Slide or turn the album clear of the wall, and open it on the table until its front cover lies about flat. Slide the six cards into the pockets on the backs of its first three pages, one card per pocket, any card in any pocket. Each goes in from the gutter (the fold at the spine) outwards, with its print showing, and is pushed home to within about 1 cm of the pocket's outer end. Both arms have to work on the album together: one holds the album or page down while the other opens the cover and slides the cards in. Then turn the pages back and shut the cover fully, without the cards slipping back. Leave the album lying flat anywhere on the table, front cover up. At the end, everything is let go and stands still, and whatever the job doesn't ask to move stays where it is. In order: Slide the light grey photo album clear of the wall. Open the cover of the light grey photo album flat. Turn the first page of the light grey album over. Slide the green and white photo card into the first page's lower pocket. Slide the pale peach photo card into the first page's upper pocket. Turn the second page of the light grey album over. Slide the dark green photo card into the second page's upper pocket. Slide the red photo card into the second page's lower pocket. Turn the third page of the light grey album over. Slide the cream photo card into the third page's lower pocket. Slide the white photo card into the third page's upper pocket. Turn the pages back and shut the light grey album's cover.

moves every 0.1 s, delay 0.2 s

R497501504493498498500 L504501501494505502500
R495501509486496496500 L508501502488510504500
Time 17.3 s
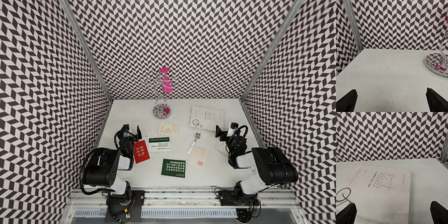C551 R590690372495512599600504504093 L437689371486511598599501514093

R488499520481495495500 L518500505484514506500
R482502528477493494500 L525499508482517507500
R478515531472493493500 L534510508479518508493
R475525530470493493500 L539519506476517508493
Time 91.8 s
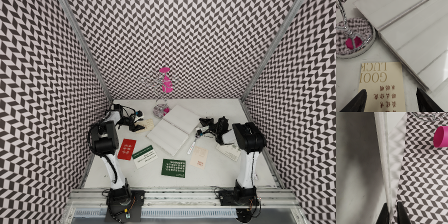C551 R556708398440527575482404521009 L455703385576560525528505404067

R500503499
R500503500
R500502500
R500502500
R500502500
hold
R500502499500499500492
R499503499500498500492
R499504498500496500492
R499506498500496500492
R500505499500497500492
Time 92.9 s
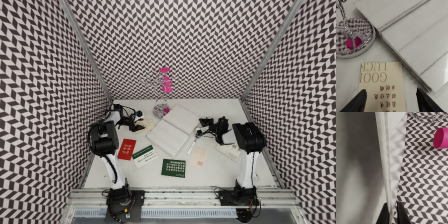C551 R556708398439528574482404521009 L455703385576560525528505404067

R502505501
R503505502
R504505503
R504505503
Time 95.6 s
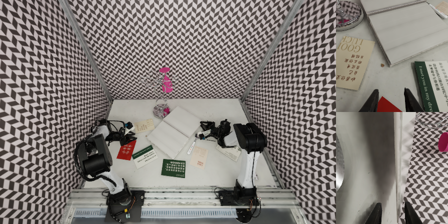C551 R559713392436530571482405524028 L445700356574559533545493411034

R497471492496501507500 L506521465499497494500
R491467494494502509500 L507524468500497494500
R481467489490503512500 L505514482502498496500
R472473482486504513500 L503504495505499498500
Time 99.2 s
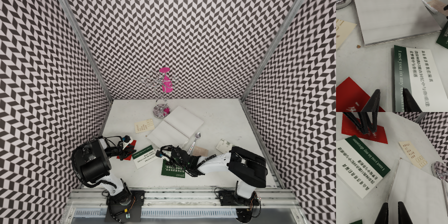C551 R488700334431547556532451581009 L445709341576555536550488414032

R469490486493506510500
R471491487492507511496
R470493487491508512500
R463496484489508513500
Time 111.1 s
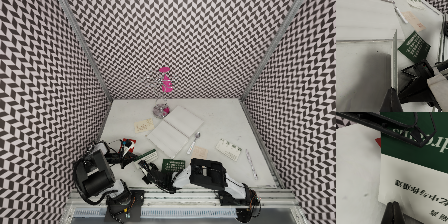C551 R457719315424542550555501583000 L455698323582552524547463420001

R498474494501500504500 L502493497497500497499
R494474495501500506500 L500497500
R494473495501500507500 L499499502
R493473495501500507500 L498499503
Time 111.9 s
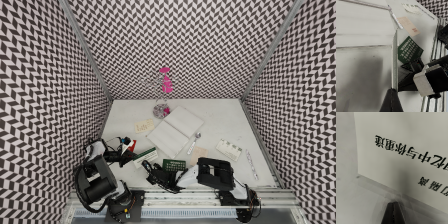C551 R464719314430551550556496583000 L455691322583551522546461420001

R490479499501500508500
R491483501501500507500
R493487502501500506500
R495492501501500504500
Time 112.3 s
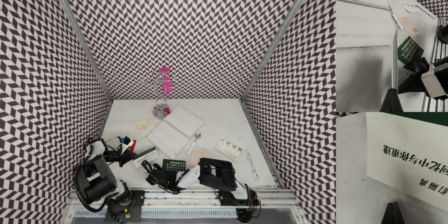C551 R463715313429549550556497583000 L455691323583551523546461420001

R496495501
R498497501
R498499500
hold
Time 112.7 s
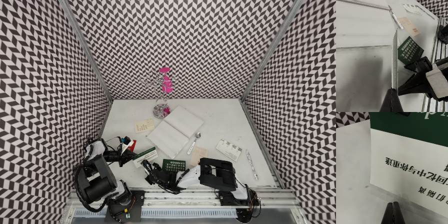C551 R462713314427545551557499582000 L455691323583551523546461420001

hold
hold
R501502500
R501502500
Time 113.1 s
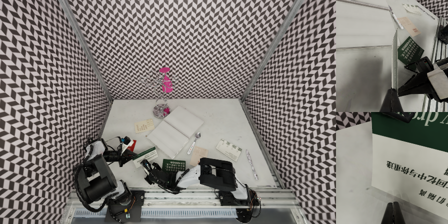C551 R461712314426545551557500582000 L455691323583551523546461420001

R501502500
R501502500
R507489505499506498514 L502495503495498497499
R512476509497513496505 L504490506489495494499
R513473510497514496500 L504489506487495493499
R520472515497515497510 L508489508484494491499
R531484520497516494516 L512490510482494490499
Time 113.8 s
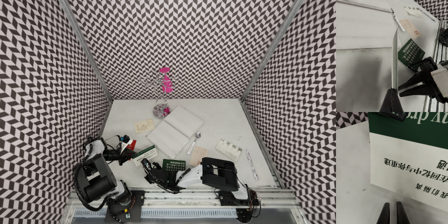C551 R462708315430546555561499579004 L454690325583550524547459422001

R540494524496517491509 L514490513481493490499
R544498528496517491515 L515491519481492490499
R547499532496517492515 L515493525481492490499
R548501533496517492508 L515494529481492490499
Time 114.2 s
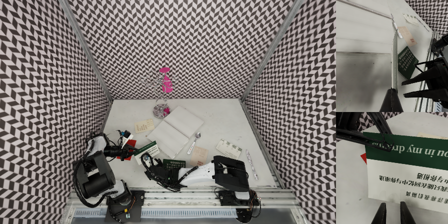C551 R468698319438547563571501570020 L457687329586547521547445431001

R538507522496512492500 L510497522486493493499
R538512521496511492513 L511498524487492493499
R541514522496511492513 L513498527486492493499
R547513527496513492507 L517498534485493492499
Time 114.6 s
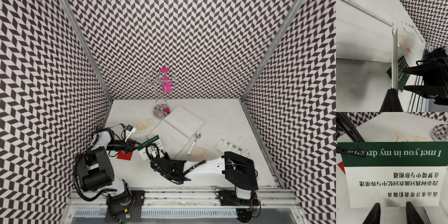C551 R477694329448550570581501559034 L462685336588543519545431443001

R538510521497511493500 L512499528489494493499
R537511520497511494515 L511500530488493493499
R540515520497512493515 L513501532487493493499
R546518525496514492508 L517501538486493492499
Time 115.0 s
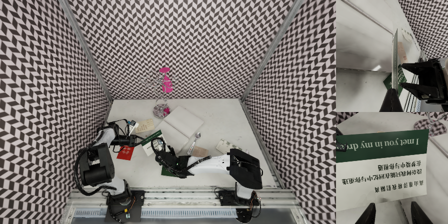C551 R487694336458553574587500550047 L466685344590539518543422455001

R538515520497511493500 L513500529490495494499
R538518520497512494507 L512500531490494494499
R539522518496514493507 L514501535489493493499
R542526520496515493500 L517503538488493492499
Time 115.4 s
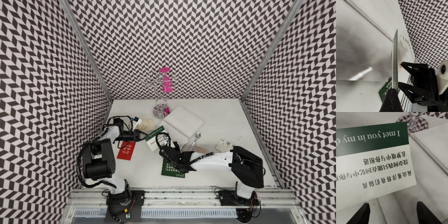C551 R496696343468556577592498540060 L470686352592536518540414468001

R541535520495519492500 L519506542485493491499
R536544515495520491500 L517505543485492490499
R528546509494518491500 L514503539488492492499
R520541504495512492500 L513503533489493492499
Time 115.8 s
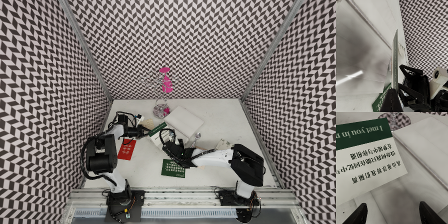C551 R505699350480557579596498526065 L475689362593532518534407485001

R515528503497508494500 L511502529490493492499
R513522502499505495500 L510504525491494493499
R511521502499504495500 L509504521492495494499
R511520502499503495500 L507502514496496496499
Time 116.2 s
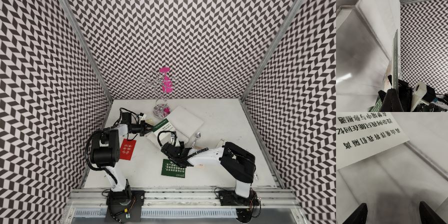C551 R508707351489561579598495517065 L478692370594527521527404501001

R511521502499503495500 L506503510496497496499
R511522501499503495500 L505505507496497496499
R512524501499503495500 L505509505494497496499
R512525500498503495500 L505511504493496496499
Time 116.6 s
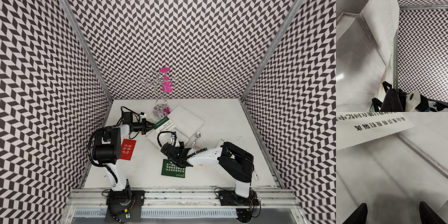C551 R508709351490561579599495516065 L480692375594524523522403509001

R513526500498503494500 L505510505494496496499
R513525500498502494500 L505508505495497496499
R514524499498502494500 L505505504498498497499
R514521499498502494500 L504503503
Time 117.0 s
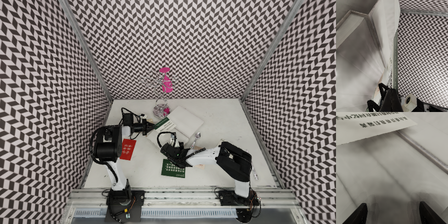C551 R508711351490560579599496516065 L480695376595522524518403518001

R513520499498502494500 L504501501
R513519500498502494500 L504502500
R513519500498502494500 L504503499
R513517499498502494500 L504503499
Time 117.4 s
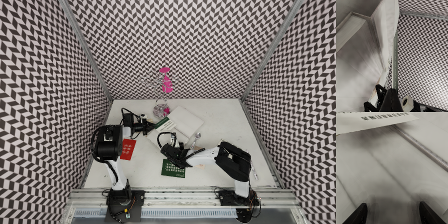C551 R508712351490560579599496516065 L480695377595520524515403520001

R509512498498501496500 L502503500
R509512498498501496500 L501502501
R508512497497501496500 L499501502
R507512497497500496500
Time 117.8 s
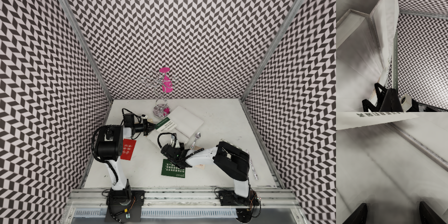C551 R509713352492560580599494514065 L481696376595519524515403519001

R506511496496500496500
R505511496496499497500
R505510496496499497500
R505510496496499497500
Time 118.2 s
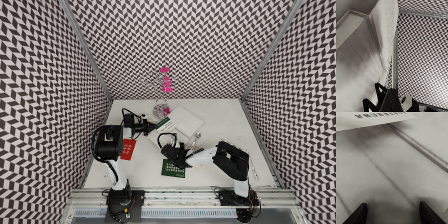C551 R509713352493559581599494513065 L481696377595519524515403519001

R505510496496499497500
R505510496496499497500
R505510496496499497500
R505510496496499497500
R505510496496499497500
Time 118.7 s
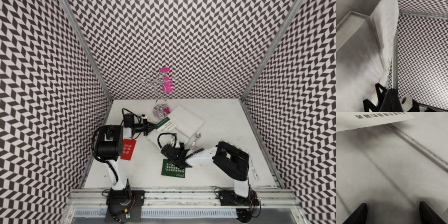C551 R509713352493559581599494513065 L481696377595520525515403519001

R505510496496499497500
R505510496496499497500
R505512496496499497500 L497505501
R505514496496499497500 L495511503
R505514496496499497500 L494514505501500499499
R505514496496499497500 L494512506
R505514496496499497500 L494504507504501499499
R505513496496499497500 L494499507506501499499
R505513496496499497500 L494501506505500499499
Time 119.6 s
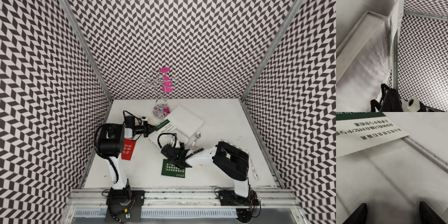C551 R509713352493558581599494513065 L481702377595521524515404522001

R505513495496499497500 L495503505505500498499
R505513495496499497500 L495502504504500498499
R504513495496499497500 L495504503503500498499
R504514495495499497500 L495506502
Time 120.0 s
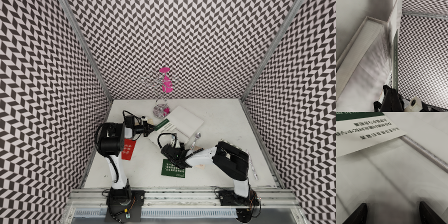C551 R510713352494558581599494512065 L480703378595519524515403518001

R504514495495499497500 L496507502
R504514495495499497500 L496506502
R504514495495499497500 L496506501
R504514495495499497500 L496505501
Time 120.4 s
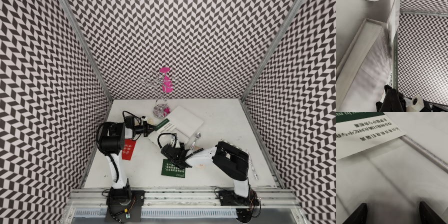C551 R510713352494558581599494512065 L480704378596517523513402514001

R504513495495499497500 L496505501
R504513495495499497500 L496505501
R504514495495499497500 L496505501498498500500
R504514495495499497500 L496505501
R504513495495499497500 L497504501
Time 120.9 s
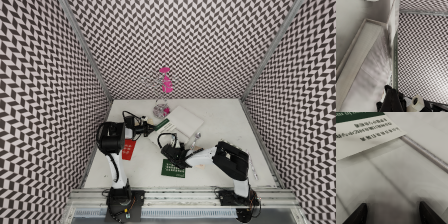C551 R510713352494558581599494512065 L480704378596516523513402514001

R504513495495499497500 L498504500
R504514495495499497500 L499503500
R504513495495499497500 L499503500
R504513495495499497500 L499503500
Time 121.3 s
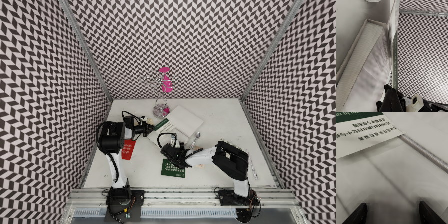C551 R510713352494558581599494512065 L479704379596515523512402514001

R504513495495499497500 L500503500
R504513495495499497500 L500503500
R504513495495499497500 L500503500
R504513495495499497500 L499503500
R504514495495499497500 L500502500
R504513495495499497500 L500502500
R504513495495499497500 L500502500
R504513495495499497500 L500502500
R504513495495499497500 L500503505499498500500
R504513495495499497500 L500503510500496500500
R504513495495499497500 L502503513501496499500
R504513495496499497500 L504503514501496499500
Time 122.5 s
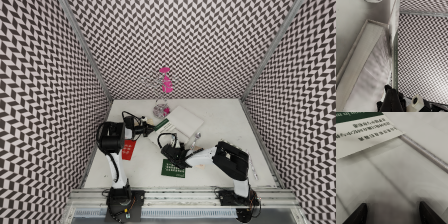C551 R510713352494558581599494512065 L479705379596515524512402514001

R504513495496499497500 L506502514501497499500
R504513495495499497500 L508500514501498499500
R504514495495499497500 L508498514
R504514495495499497500 L510496514501498499500
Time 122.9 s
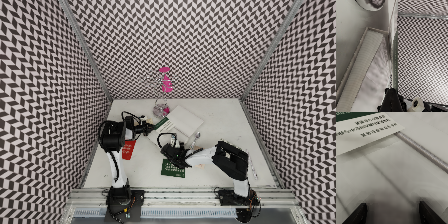C551 R510713352494558581599493512065 L479705381596513526510401512001

R504513495495499497500 L511495512
R504513495495499497500 L512494510
R504513495495499497500 L512493509
R504513495495498497500 L512493508
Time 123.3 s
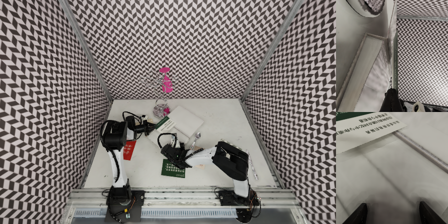C551 R510713353494557582599493512065 L481705384595512528509401511001

R504513495495499497500 L510494507
R504513494495498497500 L509495507
R503513494495498497500 L508494506500501499531
R503513494495498497500 L507493506500501499531
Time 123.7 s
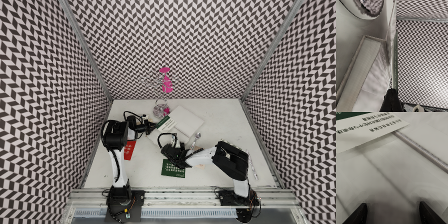C551 R510713353494557582599493511065 L482705385595512529509401511001

R503513494495498497500 L496490501500502504530
R503513494495498497500 L487482495503505508511
R503513494495498497500 L479484489500505513506
R503513494495498497500 L471488486499505515500
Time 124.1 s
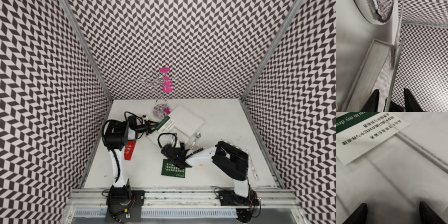C551 R510713353495557582599493511065 L482708386594516531511402516037

R503513494495498497500 L473481480501505511500
R503513494495498497500 L481471473503507505500
R503513494495498497500 L492459473512509505500
R503513494495498497500 L498450480521511507500
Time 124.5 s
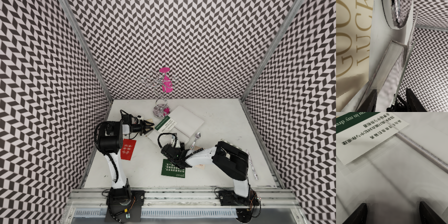C551 R510713353495557582599493511065 L471710384589533531526407525040

R503513494495498497500 L501449484528512509500
R503513494495498497500 L502452486530513510500
R503513494495498497500 L502458486531512511492
R503513494495498497500 L503462484531512511492
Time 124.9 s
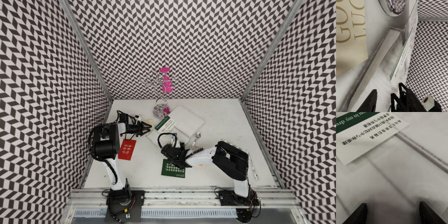C551 R510713353495557582599493511065 L468704377587540528538408514040

R503513494495498497500 L505466483531512511489
R503513494495498497500 L506467485532512511493
R503513494495498497500 L507469486533512511490
R503513494495498497500 L508471486533512512493
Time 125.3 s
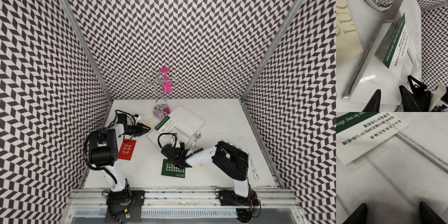C551 R510713353495557582599493511065 L467701371583547530551414493028

R503513494495498497500 L509472488534512512490
R503513494495498497500 L510473491536513512493
R503513494495498497500 L512475492537513512491
R503513494495498497500 L512476494537514512494
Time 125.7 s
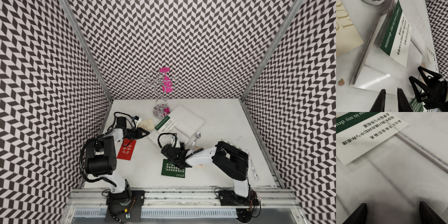C551 R510713353495557582599493511065 L467701364578554533562426475016

R503513494495498497500 L512476495537513512494
R503513494495498497500 L511476498537513512500
R503513494495498497500 L511476499537513512495
R503513494495498497500 L511477502537514512500
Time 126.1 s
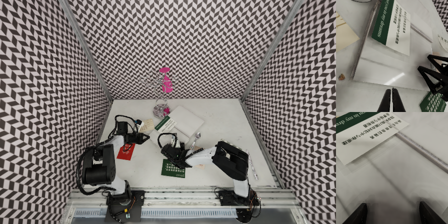C551 R510713353495557582599493511065 L468703358572558538569443455003

R503513494495498497500 L511477504538514512500
R503513494495498497500 L511477505538514513500
R503513494495498497500 L511476507538514513500
R503513494495498497500 L511474511538514513500
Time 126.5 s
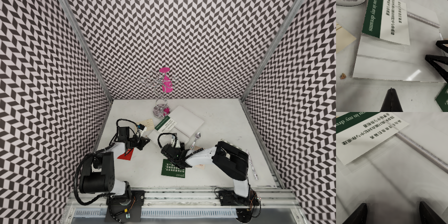C551 R510713353495557582599493511065 L468707354567560544572465440000

R503513494495498497500 L514476518531512509500
R503513494495498497500 L518480523524510505500
R503513494495498497500 L521483527518508503500
R503513494495498497500 L523488528513507501500
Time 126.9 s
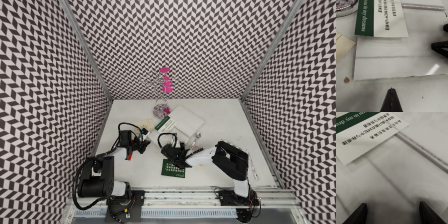C551 R510713353495557582599493511065 L469709353562560550570488429000

R503513494495498497500 L523485530512506500500
R503513494495498497500 L524480534513506499500
R503513494495498497500 L520474530514505498500
R503513494495498497500 L521474528512505497500
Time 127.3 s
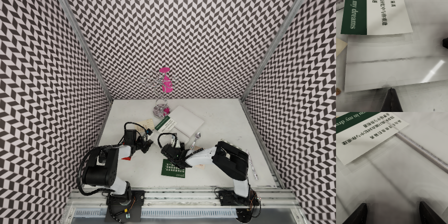C551 R510713353495557582599493511065 L472716356559565548568492427000

R501513492495497497500 L521477526510505498500
R501513492494497497500 L521479525509505497500
R499513491494496498500 L521481521507504497500
R497512490494495498500 L520482517506504497500
